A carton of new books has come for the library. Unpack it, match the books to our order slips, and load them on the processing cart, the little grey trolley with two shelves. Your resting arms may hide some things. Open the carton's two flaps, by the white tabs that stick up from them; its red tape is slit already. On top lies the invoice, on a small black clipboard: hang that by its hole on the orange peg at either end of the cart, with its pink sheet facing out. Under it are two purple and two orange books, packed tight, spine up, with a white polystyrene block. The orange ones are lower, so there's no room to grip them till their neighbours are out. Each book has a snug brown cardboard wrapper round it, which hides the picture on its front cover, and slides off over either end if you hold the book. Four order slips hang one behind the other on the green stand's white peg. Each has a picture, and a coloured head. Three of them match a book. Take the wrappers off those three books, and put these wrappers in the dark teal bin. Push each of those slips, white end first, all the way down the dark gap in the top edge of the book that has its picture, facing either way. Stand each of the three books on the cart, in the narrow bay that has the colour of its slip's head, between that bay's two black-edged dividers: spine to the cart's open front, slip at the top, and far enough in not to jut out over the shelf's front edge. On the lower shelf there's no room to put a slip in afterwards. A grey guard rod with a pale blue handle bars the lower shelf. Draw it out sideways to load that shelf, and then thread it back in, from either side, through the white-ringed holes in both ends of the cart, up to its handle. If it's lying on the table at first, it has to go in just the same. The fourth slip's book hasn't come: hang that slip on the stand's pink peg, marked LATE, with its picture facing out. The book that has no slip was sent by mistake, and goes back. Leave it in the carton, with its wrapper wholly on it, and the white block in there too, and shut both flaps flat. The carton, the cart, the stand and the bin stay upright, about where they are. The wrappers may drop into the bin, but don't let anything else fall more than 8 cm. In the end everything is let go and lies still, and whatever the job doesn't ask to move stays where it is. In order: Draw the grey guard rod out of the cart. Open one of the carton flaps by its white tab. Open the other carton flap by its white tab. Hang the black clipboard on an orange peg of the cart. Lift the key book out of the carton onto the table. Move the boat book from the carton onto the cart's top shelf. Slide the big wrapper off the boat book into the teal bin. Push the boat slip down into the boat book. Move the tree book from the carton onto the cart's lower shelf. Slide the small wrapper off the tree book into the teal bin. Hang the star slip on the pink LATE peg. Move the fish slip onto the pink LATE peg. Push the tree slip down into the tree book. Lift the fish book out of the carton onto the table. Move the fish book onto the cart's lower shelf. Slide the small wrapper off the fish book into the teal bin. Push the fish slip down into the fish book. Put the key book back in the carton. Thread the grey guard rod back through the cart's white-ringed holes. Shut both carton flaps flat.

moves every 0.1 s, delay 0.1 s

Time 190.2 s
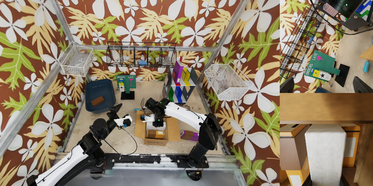C550 R529693335499600501507499600032 L476648340554508584540585466083

R498502486
R499501483
R498498483
R498497484502503501490
R498498484502503501490
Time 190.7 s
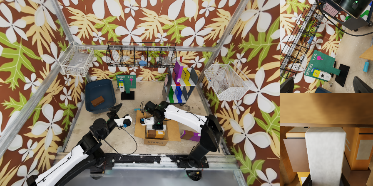C550 R529694331501600500505500600032 L476648340554508584540585466083

R499500483
R499500483
R499500488
R499500493
R500500502500501500490
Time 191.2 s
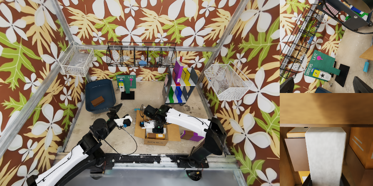C550 R528693325500600502506498600032 L476648340554508584540585466083

R500500508
R500500508
R499500510
R498499512
R497500513
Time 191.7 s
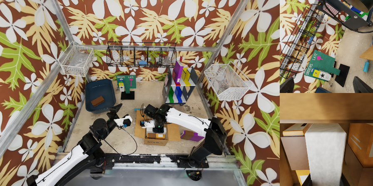C550 R529693326500600502506498600032 L476648340554508584540585466083

R498501512
R498504509
R498507508
R497506506
R497505505
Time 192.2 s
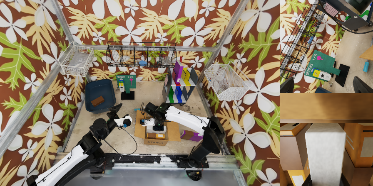C550 R529693329500600502506498600032 L476648340554508584540585466083

R496504504
R497504504
R497504504
R497504504
R497503503
R498501503
R498501502
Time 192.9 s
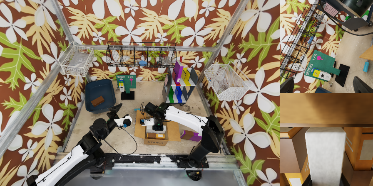C550 R529694330500600501506499600032 L476648340554508584540585466083

R498501502
R498501502
R499501501
hold
hold
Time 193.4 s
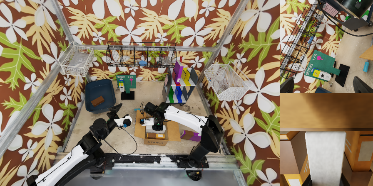C550 R528694330500600501506499600032 L476648340554508584540585466083

hold
hold
R501500500500501500518
R501500500500501500518
R501500500500501500517
R502500498
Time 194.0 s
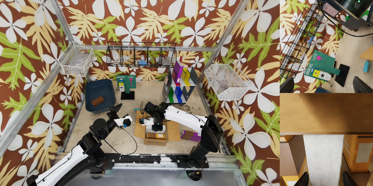C550 R528695331499600502506498600049 L476648340554508584540585466083

R502500497
R503500497
R503500497
R504494496498500498500
R505489495
R503476496
R500464499
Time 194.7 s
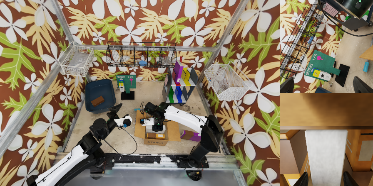C550 R529694330501600501507499600049 L476648340554508584540585466083

R501468489501500504492
R506481478500500505492
R510491470499500505495
R507493472499500505500
R503496478500500505500
